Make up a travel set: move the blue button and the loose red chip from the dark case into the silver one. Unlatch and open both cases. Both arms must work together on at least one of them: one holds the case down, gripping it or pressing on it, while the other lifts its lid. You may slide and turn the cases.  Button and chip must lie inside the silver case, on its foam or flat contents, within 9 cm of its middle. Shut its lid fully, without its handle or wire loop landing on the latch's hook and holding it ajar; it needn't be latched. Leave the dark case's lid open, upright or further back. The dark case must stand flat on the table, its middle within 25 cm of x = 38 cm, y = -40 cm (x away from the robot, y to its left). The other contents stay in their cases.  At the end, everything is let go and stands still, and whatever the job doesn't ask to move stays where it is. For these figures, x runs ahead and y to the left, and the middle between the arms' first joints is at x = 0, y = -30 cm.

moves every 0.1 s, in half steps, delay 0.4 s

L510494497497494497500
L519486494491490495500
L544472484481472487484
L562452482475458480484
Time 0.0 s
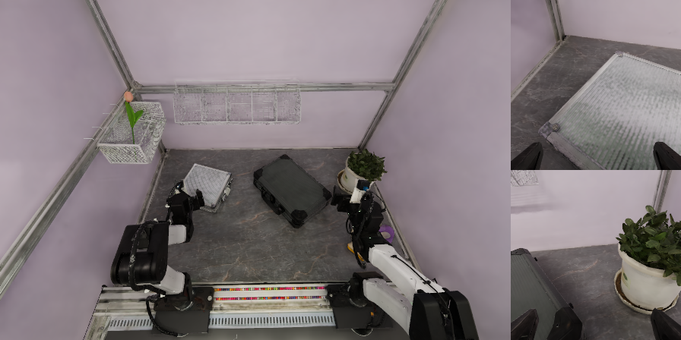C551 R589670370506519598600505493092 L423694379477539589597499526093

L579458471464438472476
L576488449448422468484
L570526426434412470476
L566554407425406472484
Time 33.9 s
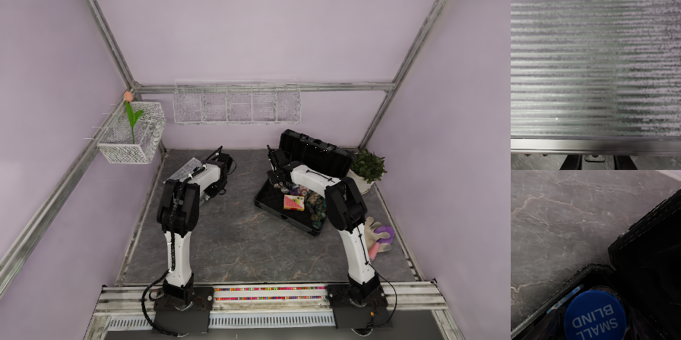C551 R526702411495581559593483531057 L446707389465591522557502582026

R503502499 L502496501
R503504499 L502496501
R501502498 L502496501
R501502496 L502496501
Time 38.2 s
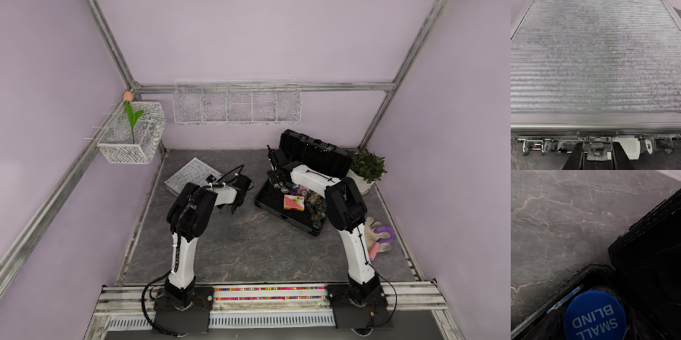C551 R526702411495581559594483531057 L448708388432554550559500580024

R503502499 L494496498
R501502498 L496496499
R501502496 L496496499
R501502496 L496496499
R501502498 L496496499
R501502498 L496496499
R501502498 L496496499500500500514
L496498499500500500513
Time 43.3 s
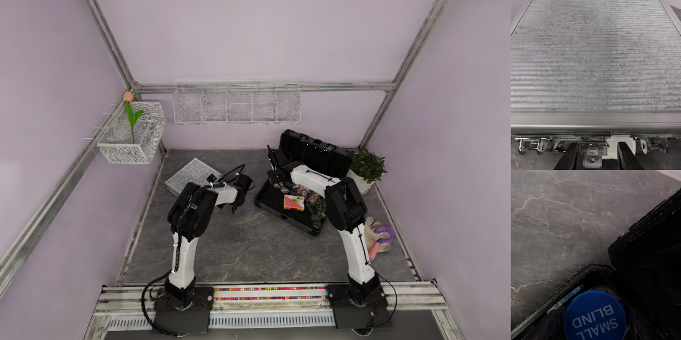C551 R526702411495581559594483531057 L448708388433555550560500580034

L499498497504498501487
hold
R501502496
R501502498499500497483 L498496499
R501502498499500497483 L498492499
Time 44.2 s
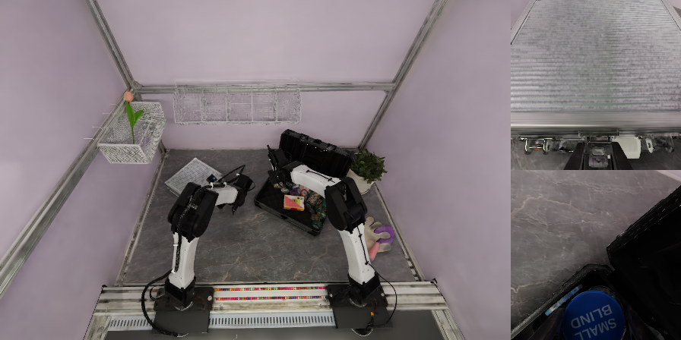C551 R526702411495581559594483531049 L448708387432554549559501581023

R499478497 L496444482498510495490
R498464495500500500490 L500442470496516494490
R493436491503498503490 L504448461496524494490
R488410487509498505490 L506452462498528495490
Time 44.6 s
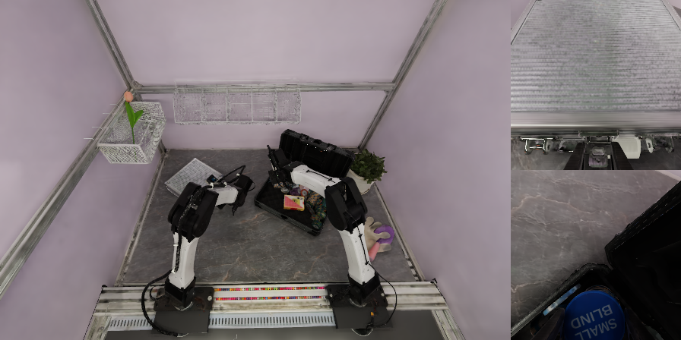C551 R526702411496581559594483531047 L448708387432554549559501581023

R478390479510496508490 L511454457498532495490
R469370474514494509490 L516456457498536495490
R450372473516490514490 L520458458498538495490
R433378486523488519490 L524460458498538495490
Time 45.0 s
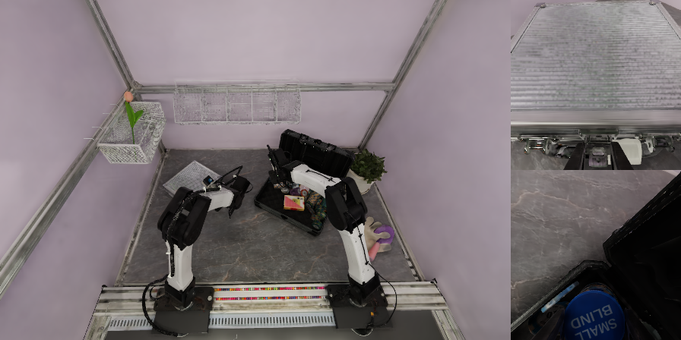C551 R527702410497582557593482531047 L447703380435556551562501578023

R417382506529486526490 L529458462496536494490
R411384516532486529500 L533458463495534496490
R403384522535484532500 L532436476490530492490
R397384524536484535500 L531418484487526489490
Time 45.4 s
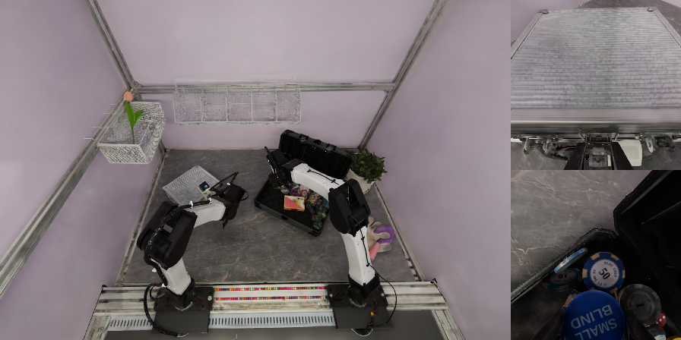C551 R526700400499588548591480537043 L446700370442558557571501571023

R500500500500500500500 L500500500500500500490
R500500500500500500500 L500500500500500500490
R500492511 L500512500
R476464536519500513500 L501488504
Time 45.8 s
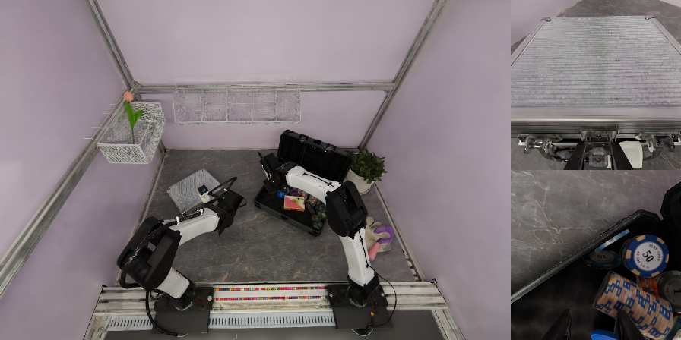C551 R520701393496590543588482544037 L447694363449561562578501563023

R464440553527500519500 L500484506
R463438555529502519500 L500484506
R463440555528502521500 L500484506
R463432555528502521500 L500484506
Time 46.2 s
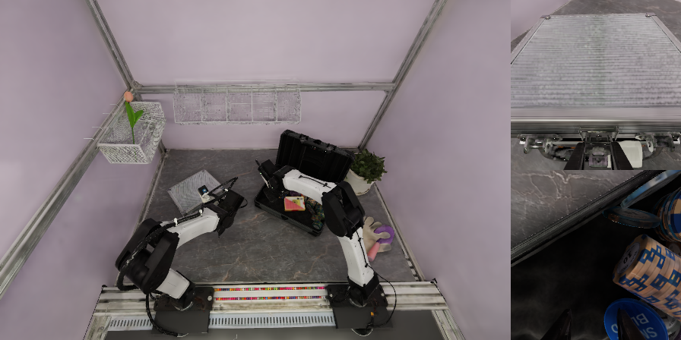C551 R522708385503595532585481549037 L448695362450562561578501563023

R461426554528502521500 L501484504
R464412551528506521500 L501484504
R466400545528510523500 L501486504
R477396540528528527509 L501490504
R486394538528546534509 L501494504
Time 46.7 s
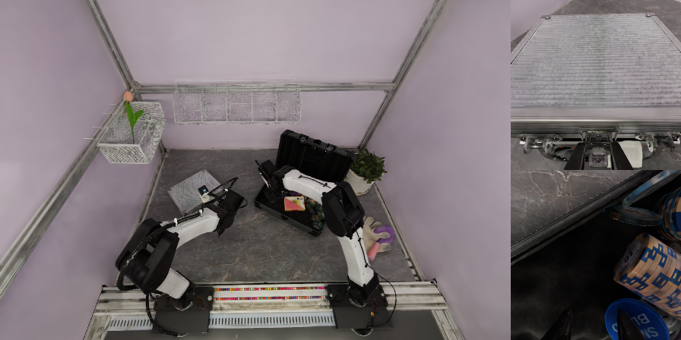C551 R522708385503595532585481549037 L448695362450562561578501563023

R494390538530564541511 L503496503
R499386542532576546507 L503498503
R501390543533582548510 L503498503
R508396543531586548506 L503498503
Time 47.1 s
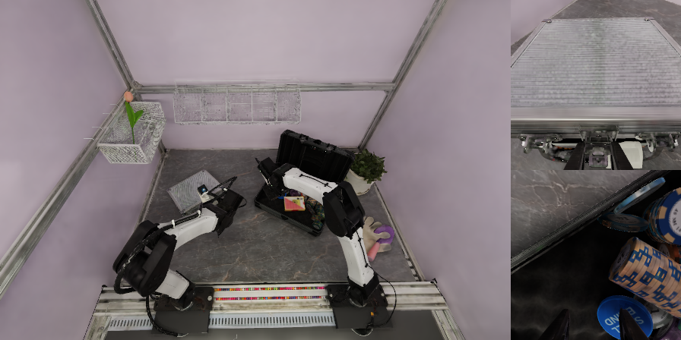C551 R522705385503595532588482544043 L448693362450561561578501562023

R506408543529572543505 L503498503
R502416541529558536500 L503498503
R494422540530538528500 L503498503
R489424541530524524500 L503498503
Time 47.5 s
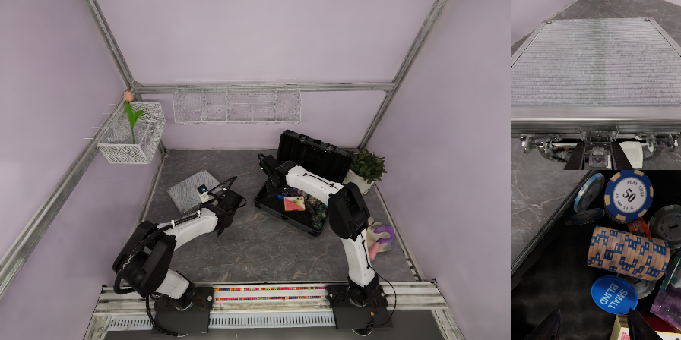C551 R524699385504594534599491513056 L448693362450561561578501562023

R487426540529516519500 L503500503
R486428539527512519500
R486430539528510517500
R485428541528508517500
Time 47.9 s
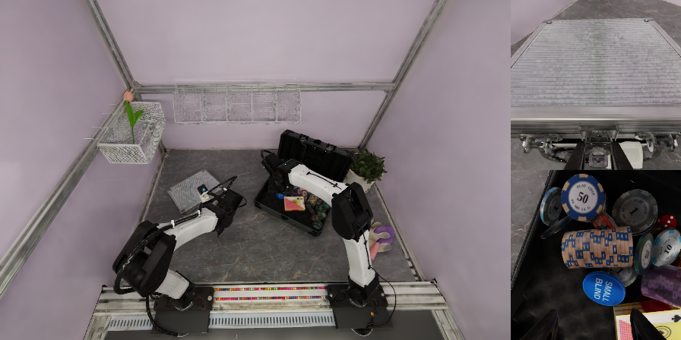C551 R527697385505594535599499488059 L448693363450561561578501562023

R483434541526506516500
R482448536523504513500
R487470529516502510500
R491490518509500505500
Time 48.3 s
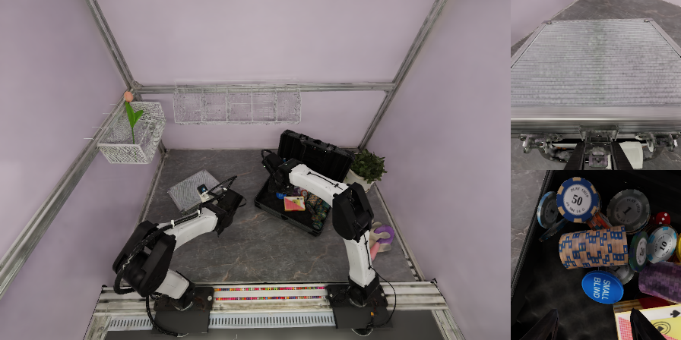C551 R527696385505593536599501484059 L448693363450561561578501562023

R495500509
R497502503
R498504499
R499506497
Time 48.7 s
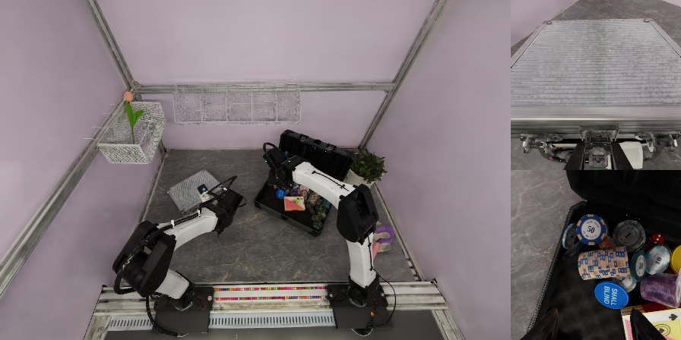C551 R525688390501589545598508482059 L448693363450561561578501562023

R499506497
R499506497
R499506497
R499506497
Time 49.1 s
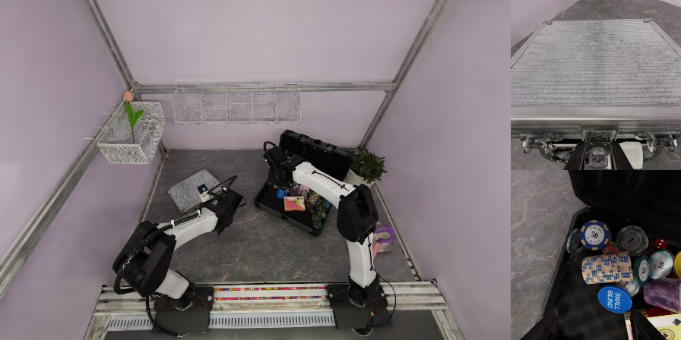C551 R525687391500588547598510482059 L448693363451561562578501562023

R499506497
R499506497
R499506497
R499506497 L504494501499502497490
R501506498 L506488500499504497490
R501506498 L513476500497508497490
R501504498 L515468499496510494490
R499504497 L515452499492512493490
R501504498 L511440498490512492490
R501508496498500495500 L509432499487508489490
R504512495498500489500 L505432498485506488490
R508522490497500478500 L495426502481502487490
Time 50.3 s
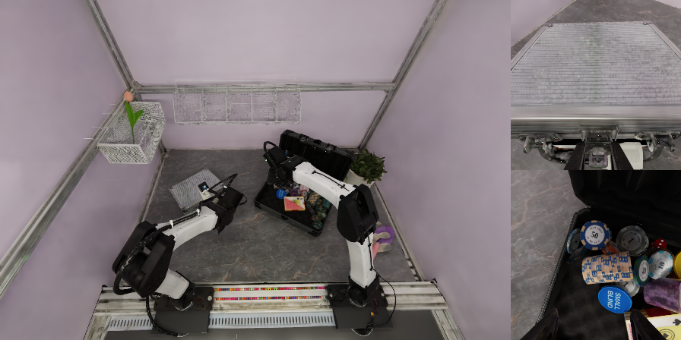C551 R525687391500588547598510482059 L449691364453562562580501560023

R511530487498500465500 L487420506480500484490
R511538481499500457500 L477418517476498483490
R513540477499500451500 L471428528476498483490
R519538477500502449500 L462444539475496482490
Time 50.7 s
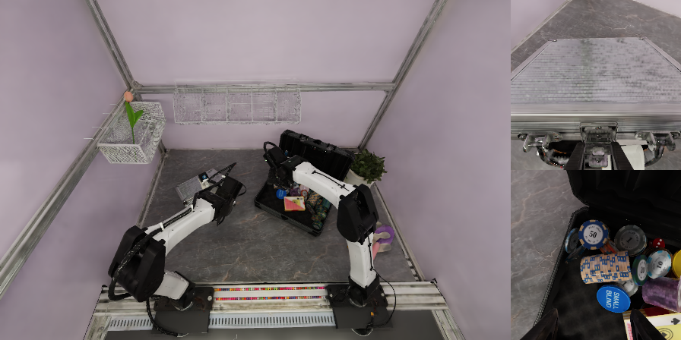C551 R526688390502589546598508481059 L452680367458567561583501556023

R524534481500502449500 L458452544475498482490
R524532487501504458500 L454460549475498482490
R525530490502504467500 L454464551476500483490
R522528497502504477500 L454472549478500484490
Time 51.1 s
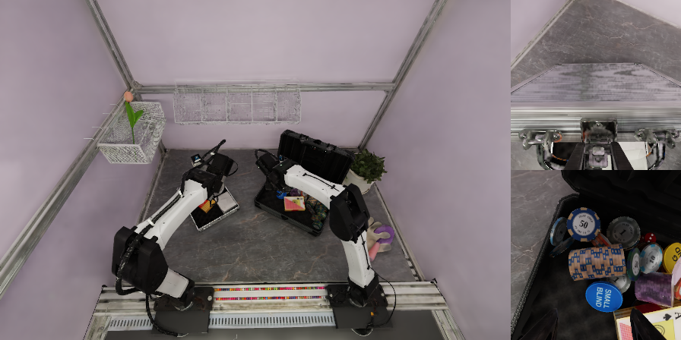C551 R526693388517587546598490483059 L448666373463575555583501555023

R517528500503504486500 L456478545480500484490
R513530498502504490500 L460484539481500487490
R511532498499504491500 L464488536483498487490
R510526497499504491500 L469492527485498488490
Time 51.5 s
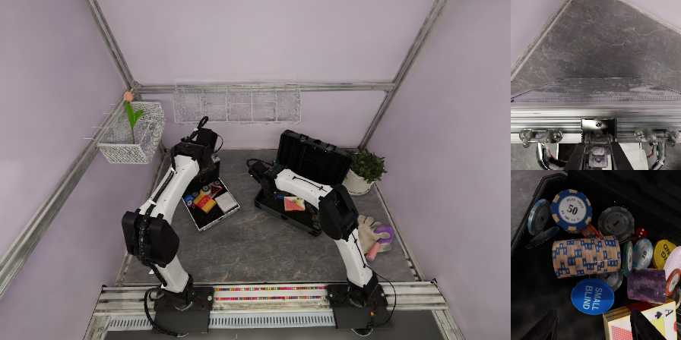C551 R527698386531583546595473484059 L440659385468583546583501556023

R510522497501504492500 L470494525490498492490
R510518497500504494500 L475494516496496494490
R510516497500504494500 L477496511
R510518495500504494500 L483496505
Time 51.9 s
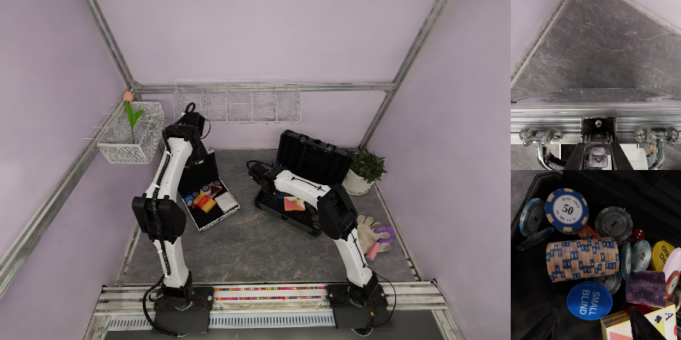C551 R528699386534582546594471484059 L434657395474589538583501555023

R510516495498502493500 L484496503
R506514496 L484496503503494499490
R503506499 L484496503503494499490
L486496503503494499490
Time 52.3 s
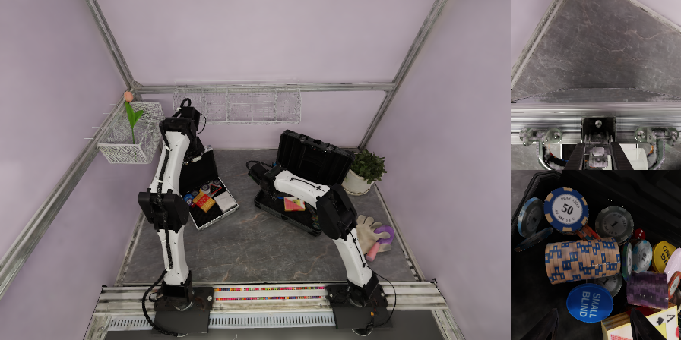C551 R529700386534582546594470483059 L432657398477591535584501554023

L487496502503494499490
L487496502503494499490
L489496500
L493496502
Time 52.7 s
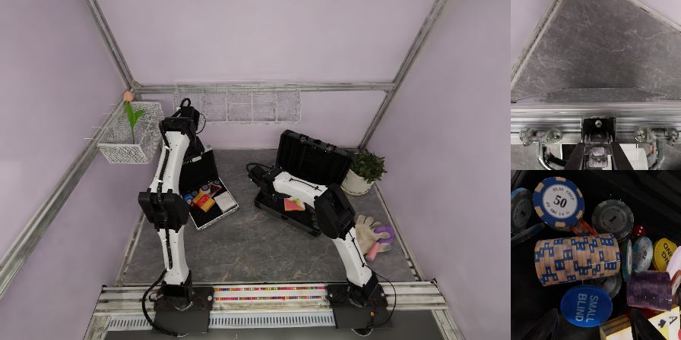C551 R530702386537581545593468482059 L432657398477591535584501554023

L499496502
L502496501
L504496501
L502496501
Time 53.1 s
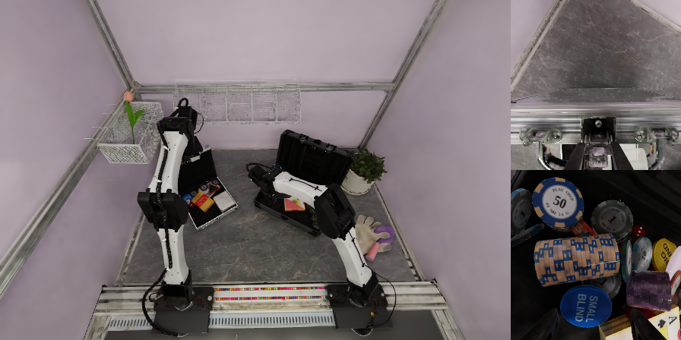C551 R530702386537581546593468482059 L430657398477591534583501555023

L502496501
L502496501
L502496501
L502496501
L502496501
L504496501
L504496501
R497500501497500501500 L504496501
R497502501496500501500 L504496501
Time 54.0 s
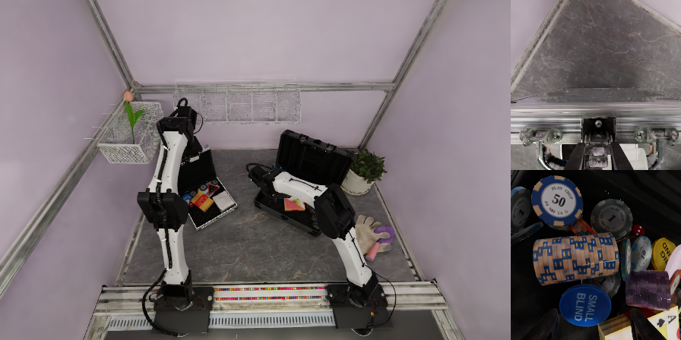C551 R530702386537581545593467482059 L430657398476591534583501556023

R494508504490500498500 L504496501
R491516507486500497500 L501496503
R494526504486500497500 L501496503
R503530499488500498500 L501496503
R508528496490500498500
R506526500493500502500
R506526500493500502500
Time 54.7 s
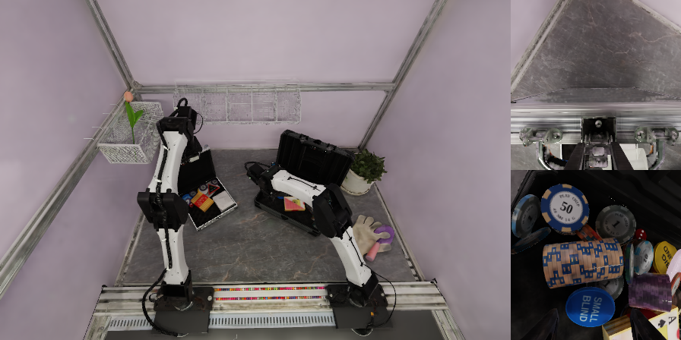C551 R528702387538581544593467483059 L429657398476591534583501556023

R506528500
R504526499
R504524501
R504524501
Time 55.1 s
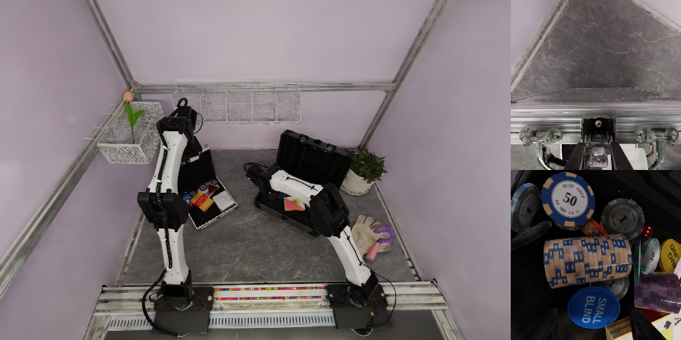C551 R528703387538582542592465484059 L429657398476591534582501557023

R504522499
R504522501
R506518500
R506514502
R504506501
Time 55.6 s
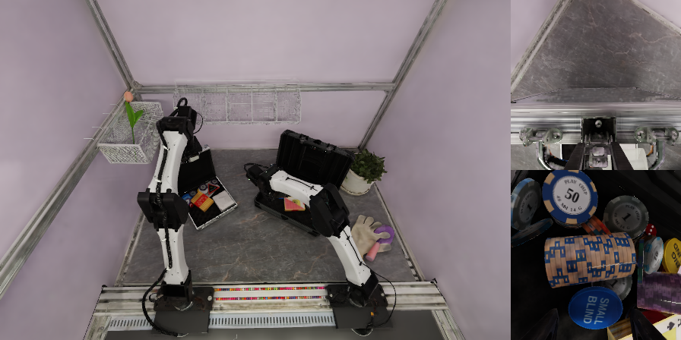C551 R528704387538583542592465485059 L429656398476591534582501557023

hold
hold
hold
hold
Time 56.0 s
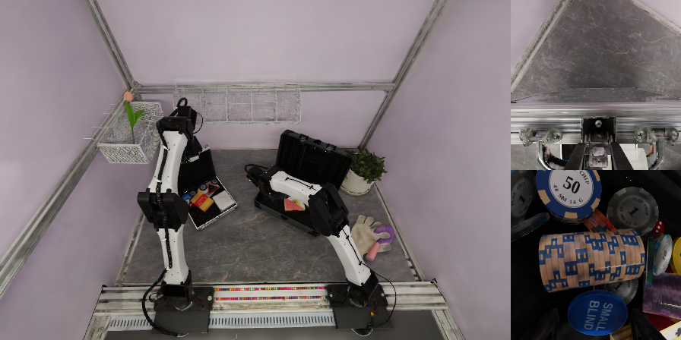C551 R529707387538584540592465485059 L429656398476591534582501557023

R501500503
R505502504
R505502504
R506502502
R504500499501500498481
R504500499501500498481
R504500499501500498489
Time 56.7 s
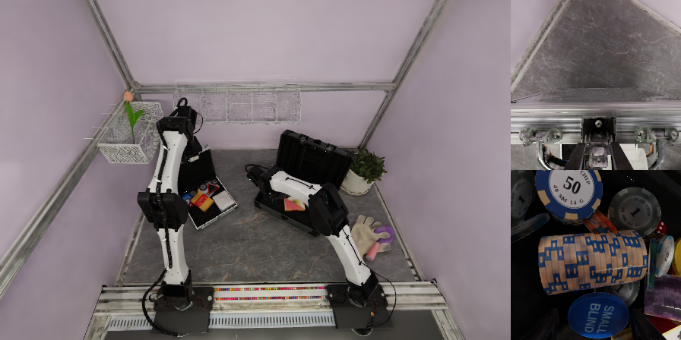C551 R529707387538584540593465485059 L429656398476591534582501557023

R504500499501500498493
R504500499501500498493
R504500499501500498493
R504500499
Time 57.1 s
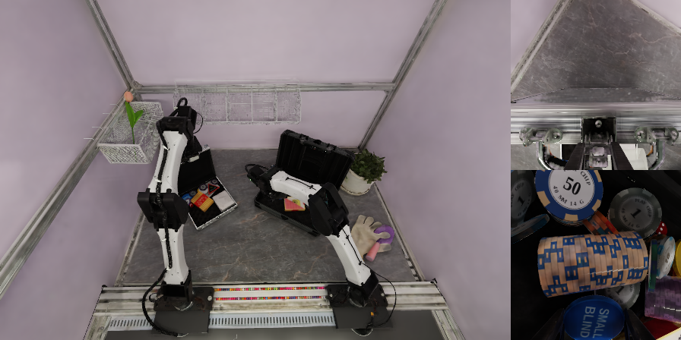C551 R529707387538584540593465486047 L429656398476591534582500557023

R504500499
R504496499
R504490499
R503478499
R501464496
R494440498502490505490
R485416499505480510490
R473388499510466521490
R462368499512454530490
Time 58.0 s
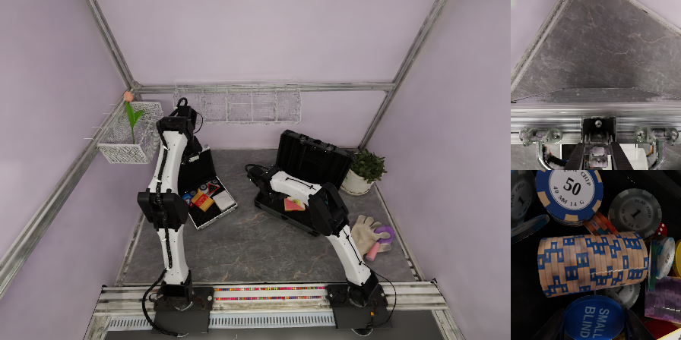C551 R529707387538584540593465486047 L430656398476591534583500556023

R459378502512458530490
R459400508511464528490
R466438511508476520490
R479466505504484512490
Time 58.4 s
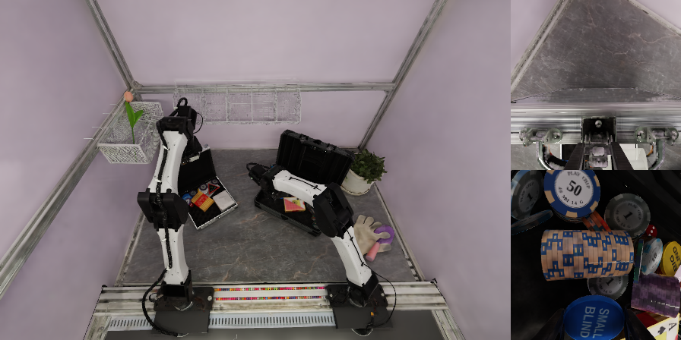C551 R529702385533585542594466495047 L430656398476591534583500556023

R483472505505492510490
R485466505507494511490
R485462507509496512490
R485462505507498511490
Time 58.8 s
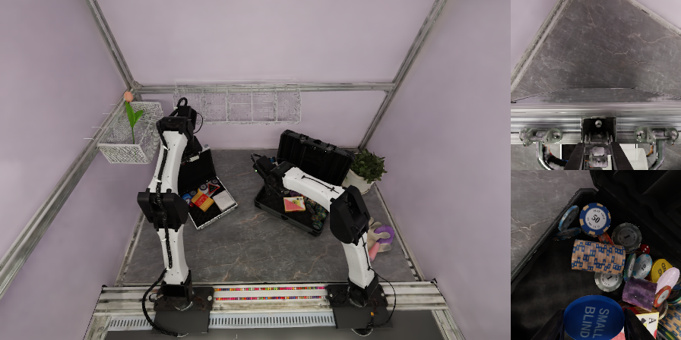C551 R525691386518586548596474509047 L430656398476591534583500556023

R488464504507498511490
R490468505505500508490
R492478505504500506490
R494488504
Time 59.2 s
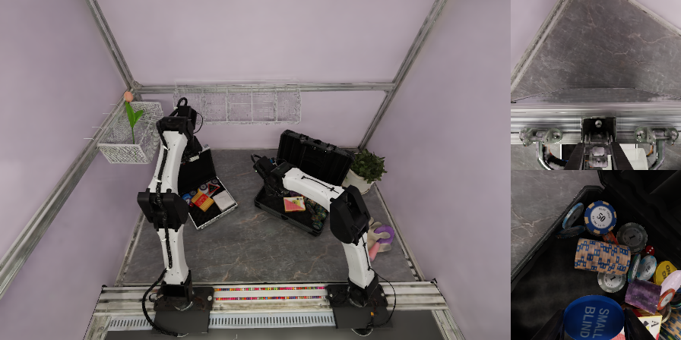C551 R525692386517586548596475512047 L430656398476591534583500556023

R497496503
hold
hold
hold
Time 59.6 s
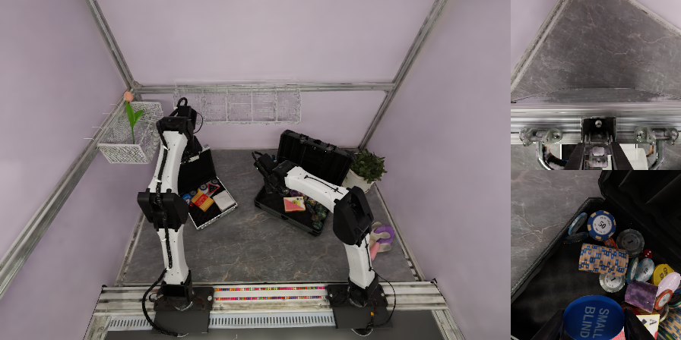C551 R524688386513585550597478512047 L430656398476591534583500556023

hold
hold
hold
R489504496500496500490
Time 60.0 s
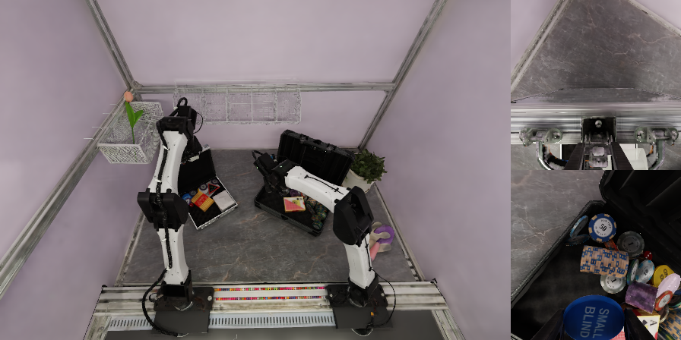C551 R523687386513585551597479512047 L430656398476591534583500556023

R477504494499490502490
R445506488500476506490
R414508484498464510490
R377510476500450513490
R353512472498440516490
R342520472498436516490
R342536472496434516490
R343546470495434513490
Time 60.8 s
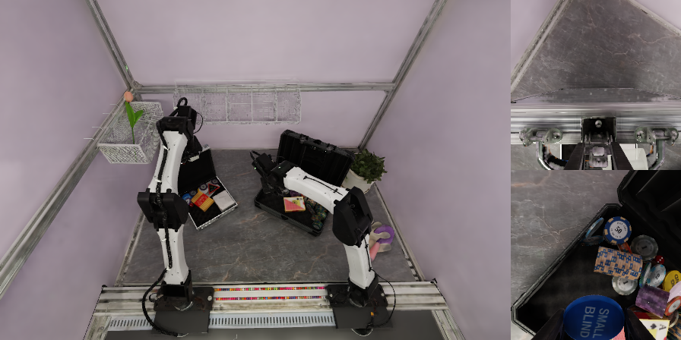C551 R517686385505586551596482521047 L430656398476591534583500556023

R343544468495432513490
R352538469497436514490
R363534467497440514490
R395534472497452509490
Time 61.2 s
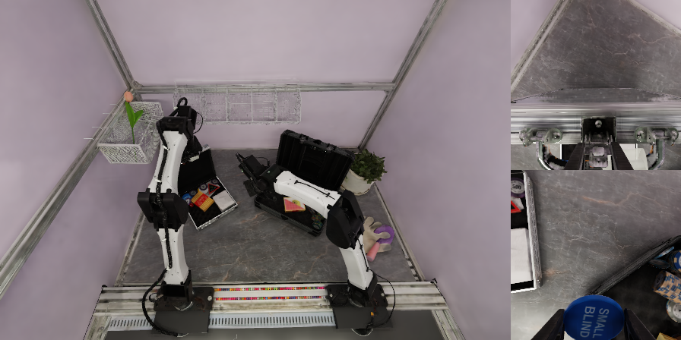C551 R495685381481584550587491548047 L430656398476591535583500556023

R424536476496464505490
R454536481496476501490
R473538486496484499490
R483540487495490496490
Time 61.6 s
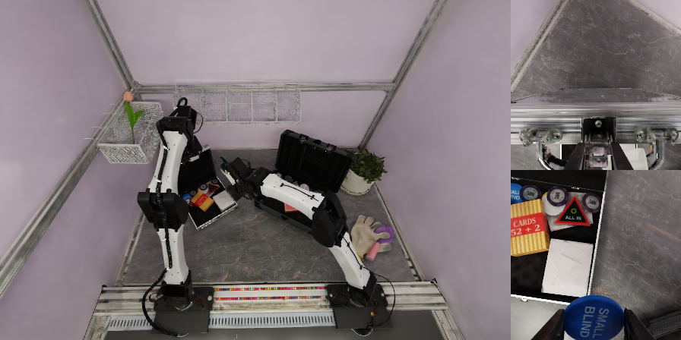C551 R474686378461582542571497571047 L430656398476591535583500556023

R485542488495492496490
R487542489495494496490
R487542489495494496490
R489536490497494497490
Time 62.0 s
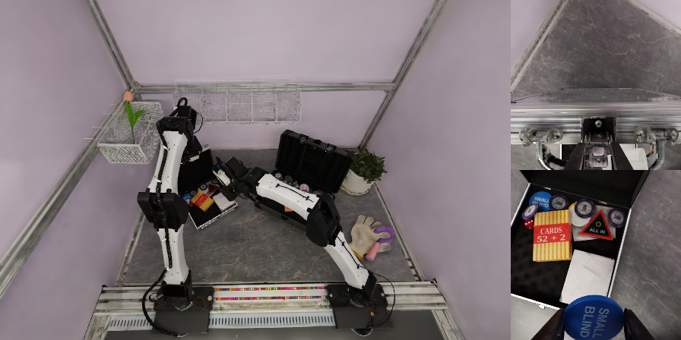C551 R468685377455581538563499578047 L430656398476591535583500556023

R490524492
R494510498
hold
R502506501
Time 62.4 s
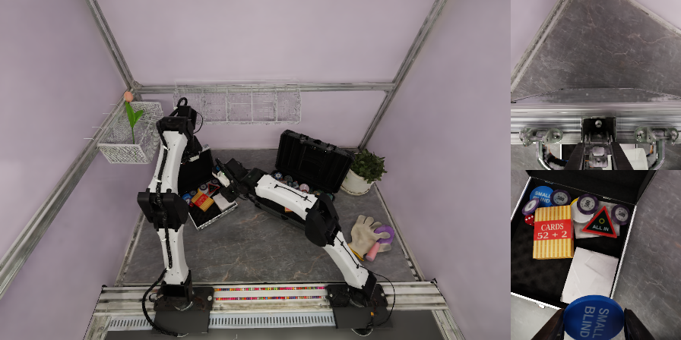C551 R467689376455582536562499579047 L430656398476591535583500556023

R504506499
R504506499
hold
hold
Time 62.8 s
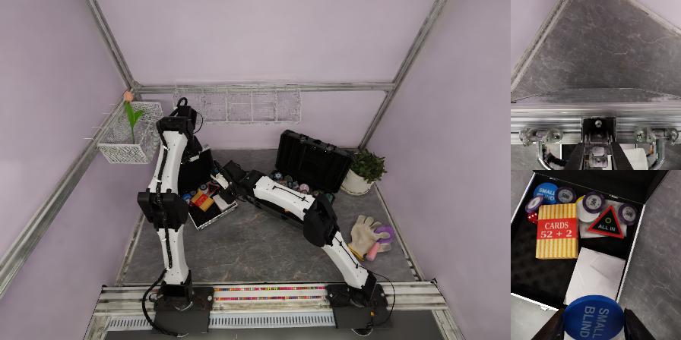C551 R466690375454582535560499580047 L430656398476591535583500556023

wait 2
R498504506
R493508508
R479522518501502503490
R464530527
R459534532504500506490
R459530532504500508490
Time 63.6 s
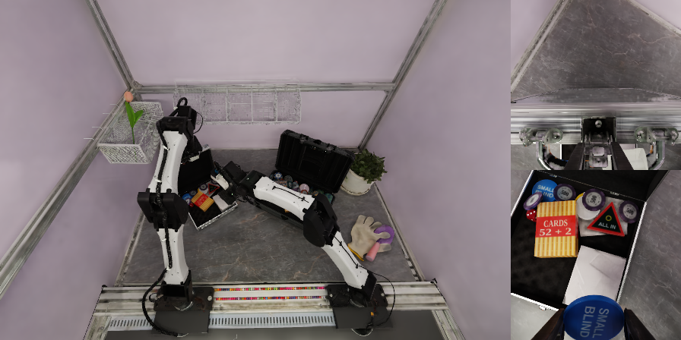C551 R466691375455582535560499580047 L430656398476591535583500556023

R471524521504500506490
R479514518504500506490
R487508512504500506490
R488506510504500506490
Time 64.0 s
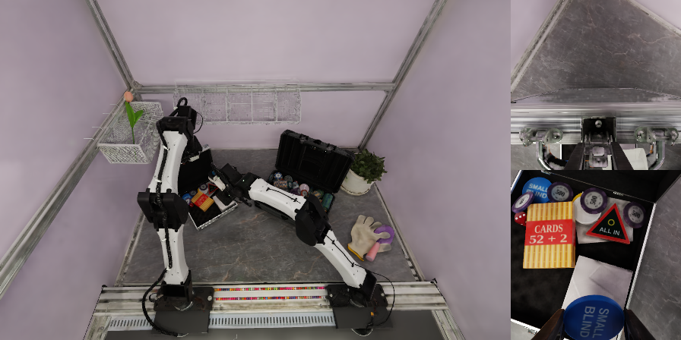C551 R462698378455582535560499580047 L430656398476591535583500556023

R491508507502500505490
R496514505
R499512504
R497508503
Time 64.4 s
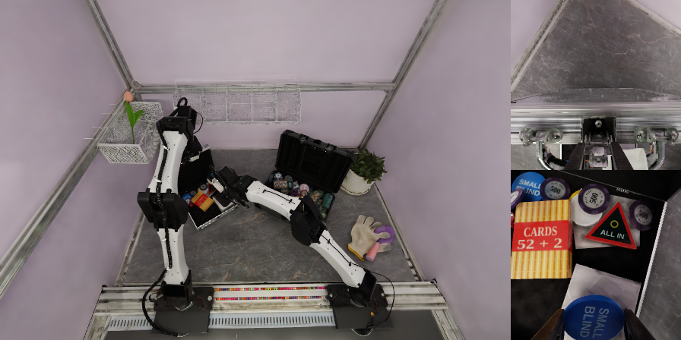C551 R459703380454581535560499580047 L430656398476591535583500556023

R499506504499500502515
R499508502500500500515
R499508502500500500511
R501508503
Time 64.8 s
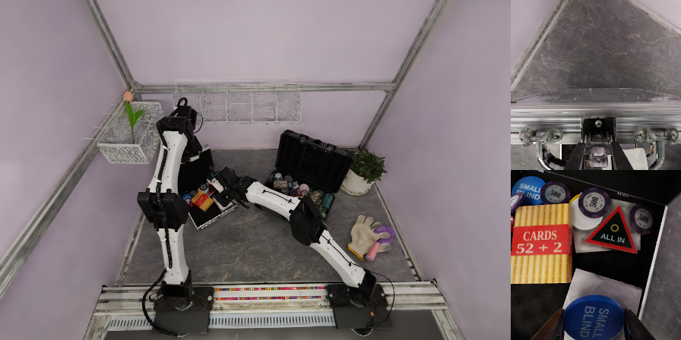C551 R459703380453580536560499580047 L430656398476591535583500556023

R501506503
R502508501
R502500501
R502492501
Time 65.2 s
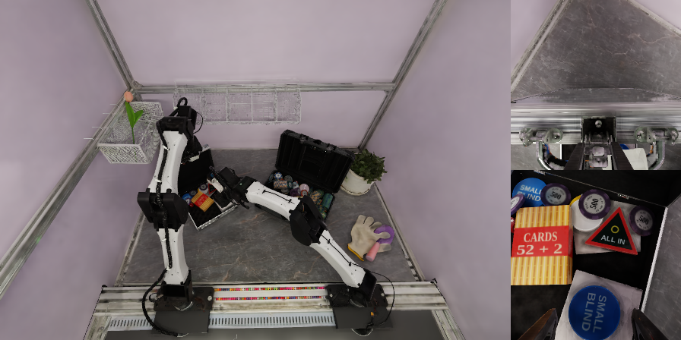C551 R458703381452580536560500580061 L430656398476591535583500556023

R511472493
R517452487
R546430480499510502500
R565392479502518507500
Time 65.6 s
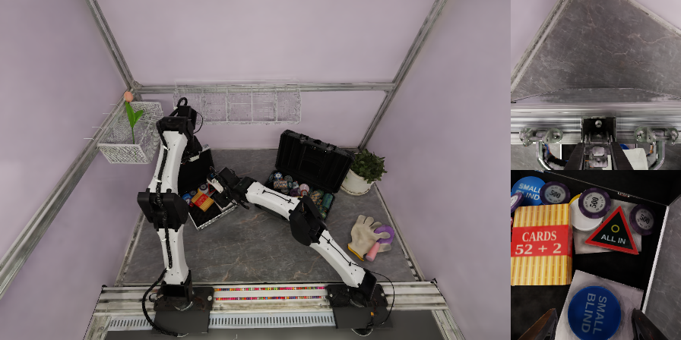C551 R458704381452580536560500580061 L430656398476591535583500556023

R597370491502540511494
R607364510505560517494
R629384526503582516490
R648410539499596515493
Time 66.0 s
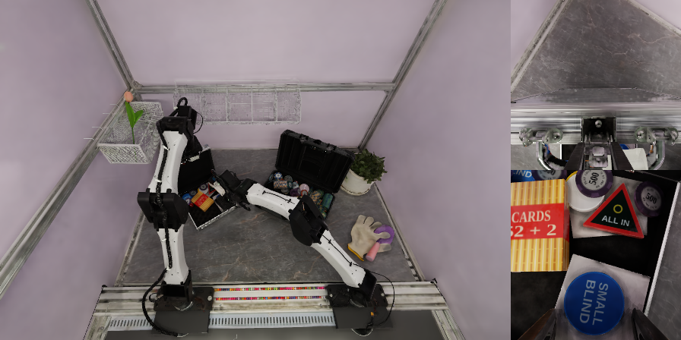C551 R463708377456584533560500580061 L430656398476591535583500556023

R662430540498604512490
R668438536496608511493
R672446529495608509489
R675450524495608509493
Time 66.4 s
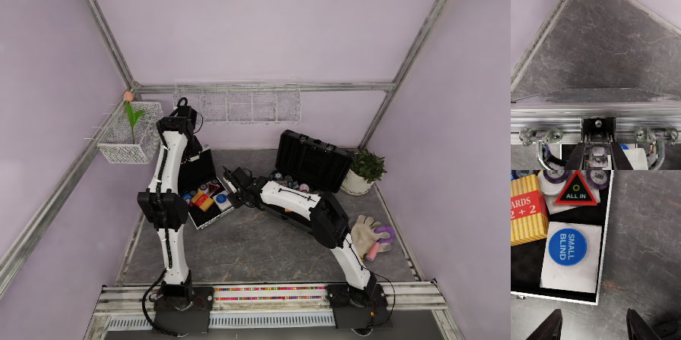C551 R479695375464584541578503563051 L430656398476591535583500556023

R679464519493608506490
R682474514492608505493
R682482509492608504489
R681486505492608504493
